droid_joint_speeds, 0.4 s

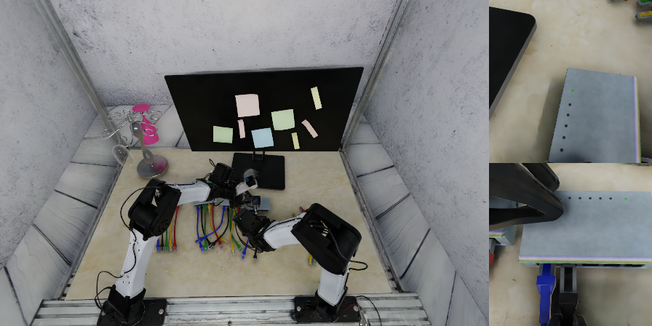R joints 49 103 40 7 33 39, 314 -91 22, 73 -1 -69, -2 -100 0, 6. L joints -33 131 85 -4 37 34, 405 -74 38, 12 -79 -61, -99 -15 0, 14. Camera -146 -47 877, 67 -1 -74, -1 -100 -1

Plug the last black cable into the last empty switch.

[-0.01, 0.01, 0.00, 0.02, -0.01, -0.01, 1.00, 0.00, 0.00, 0.00, 0.01, 0.01, 0.01, 0.84]
